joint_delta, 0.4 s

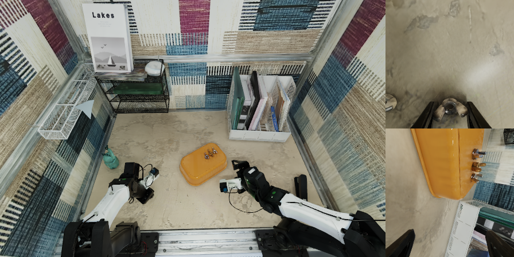R joints 40 59 19 6 18 -79, 266 -144 99, 78 28 -55, 52 19 83, 88. L joints 0 65 27 -37 12 37, 201 270 20, 23 -20 -95, -62 -79 2, 42. Camera -106 52 891, 62 0 -78, -2 -100 -1

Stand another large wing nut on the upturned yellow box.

R500500500500500500501 L505441610328505524495
